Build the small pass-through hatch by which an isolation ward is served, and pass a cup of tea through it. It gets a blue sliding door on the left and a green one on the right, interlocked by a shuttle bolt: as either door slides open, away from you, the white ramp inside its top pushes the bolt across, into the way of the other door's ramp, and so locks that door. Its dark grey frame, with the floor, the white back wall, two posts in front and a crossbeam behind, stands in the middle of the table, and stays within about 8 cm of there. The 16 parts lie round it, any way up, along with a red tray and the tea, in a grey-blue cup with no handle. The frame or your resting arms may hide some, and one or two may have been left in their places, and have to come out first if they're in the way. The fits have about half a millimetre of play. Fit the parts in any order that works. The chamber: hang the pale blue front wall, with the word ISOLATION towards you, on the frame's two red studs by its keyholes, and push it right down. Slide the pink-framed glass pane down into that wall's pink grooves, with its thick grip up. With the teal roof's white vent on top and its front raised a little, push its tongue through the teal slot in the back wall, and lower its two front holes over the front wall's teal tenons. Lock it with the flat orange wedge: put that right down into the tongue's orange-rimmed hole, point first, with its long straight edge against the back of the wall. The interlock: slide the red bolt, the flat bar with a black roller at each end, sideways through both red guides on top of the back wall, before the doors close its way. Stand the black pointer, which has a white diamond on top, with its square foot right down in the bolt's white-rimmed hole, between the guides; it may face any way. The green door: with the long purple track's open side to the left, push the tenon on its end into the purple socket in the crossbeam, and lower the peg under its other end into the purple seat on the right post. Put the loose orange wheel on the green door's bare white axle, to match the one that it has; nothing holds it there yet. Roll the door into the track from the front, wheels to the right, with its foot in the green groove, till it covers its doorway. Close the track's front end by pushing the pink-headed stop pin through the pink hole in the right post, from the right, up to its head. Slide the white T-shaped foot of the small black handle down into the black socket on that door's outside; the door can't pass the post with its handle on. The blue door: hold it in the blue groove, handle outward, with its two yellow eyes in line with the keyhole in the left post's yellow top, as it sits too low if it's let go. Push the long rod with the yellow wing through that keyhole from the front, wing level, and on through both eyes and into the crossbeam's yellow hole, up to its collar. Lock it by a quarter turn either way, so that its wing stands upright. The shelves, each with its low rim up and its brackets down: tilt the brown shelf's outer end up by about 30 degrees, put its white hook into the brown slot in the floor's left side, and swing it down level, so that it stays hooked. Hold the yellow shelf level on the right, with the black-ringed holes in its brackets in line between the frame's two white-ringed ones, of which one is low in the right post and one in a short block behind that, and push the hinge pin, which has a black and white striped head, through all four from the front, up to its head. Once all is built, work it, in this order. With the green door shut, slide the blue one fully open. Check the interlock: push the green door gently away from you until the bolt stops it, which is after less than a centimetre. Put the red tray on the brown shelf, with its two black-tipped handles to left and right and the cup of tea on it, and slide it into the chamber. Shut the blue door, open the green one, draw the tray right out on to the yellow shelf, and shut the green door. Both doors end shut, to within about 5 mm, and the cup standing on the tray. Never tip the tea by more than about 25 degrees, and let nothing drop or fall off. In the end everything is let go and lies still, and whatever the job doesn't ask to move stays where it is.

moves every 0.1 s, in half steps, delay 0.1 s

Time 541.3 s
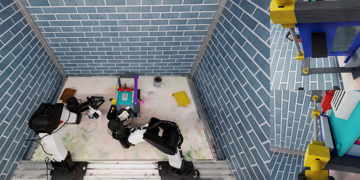C551 R466678361469507595522598500026 L443687380590502544497600501035

R503498497501498546500
R504498498501500541500
R504498498500498535500
R503498497500498524500
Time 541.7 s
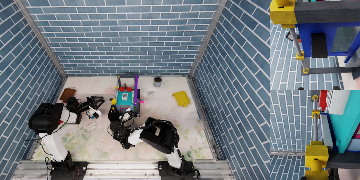C551 R466679361469501595504600501026 L443687380590502544497600501035

R505498496498498516500
R503498497498500510500
R503498497499500507500
R503498497
